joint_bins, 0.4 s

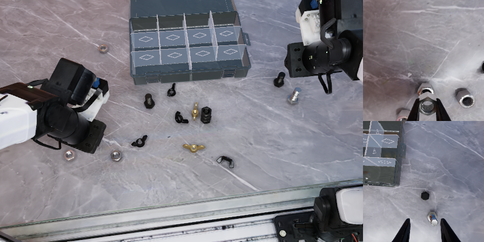R joints -1 72 52 -34 0 -1, 327 -308 134, 58 -1 -82, 0 -100 0, 40. L joints -30 84 47 -35 1 0, 250 156 39, 24 -14 -96, -50 -86 0, 23. Camera -101 6 706, 48 -7 -87, -14 -99 0

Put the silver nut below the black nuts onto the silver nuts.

128 128 128 128 128 128 108 129 132 125 135 128 129 51
